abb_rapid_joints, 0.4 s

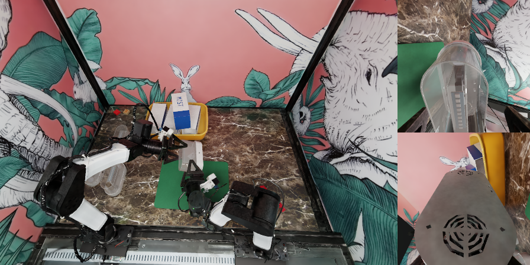R joints 70 105 27 79 55 109, 255 -5 162, 97 26 0, -9 33 -94, 61. L joints -20 91 54 -3 56 -56, 311 39 182, 10 -93 -36, 8 -35 93, 94. Camera -106 -73 878, 60 5 -80, 8 -100 0
T_ROB_R: MoveAbsJ [69.9,104.7,26.7,79.5,54.6,108.6], vmax, fine, tool0;
T_ROB_R: g_MoveTo 60.9;
T_ROB_L: MoveAbsJ [-19.9,91.1,53.9,-3.3,55.6,-56.0], vmax, fine, tool0;
T_ROB_L: g_MoveTo 94.1;

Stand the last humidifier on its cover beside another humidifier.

T_ROB_R: g_MoveTo 20.1;
T_ROB_L: MoveAbsJ [-22.5,93.9,52.8,2.0,53.5,-59.3], vmax, fine, tool0;
T_ROB_L: g_MoveTo 94.8;
